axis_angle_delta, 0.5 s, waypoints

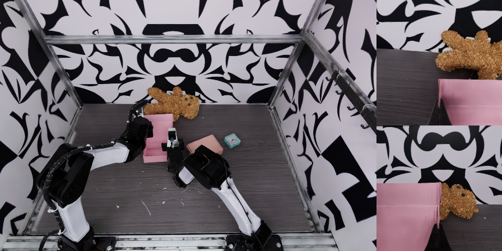R 467 6 112, 99 6 15, 6 -100 0, 1. L 489 146 147, 91 9 -39, 10 -100 -2, 0. Camera -120 -52 878, 63 -2 -78, -1 -100 1

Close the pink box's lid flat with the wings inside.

right gripper: 0.0
left position: -0.3 -0.1 0.2; rotation: 0.09 -0.98 -0.17 6.8
